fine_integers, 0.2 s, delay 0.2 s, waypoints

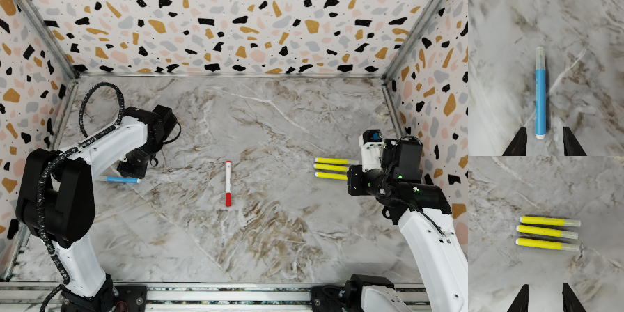R 287 -322 144, 58 1 -82, 2 -100 0, 32. L 334 289 79, 4 57 -82, 100 -7 0, 33. Camera -27 -9 819, 47 0 -88, 0 -100 0
28703,-32151,14356,-29858,-236,-9510,3195,33443,28886,7856,-19455,-18102,-6112,3296

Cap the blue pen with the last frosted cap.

28677,-32145,14299,-29984,-128,-9591,3288,32943,29089,10256,-19515,-18159,-6154,3530
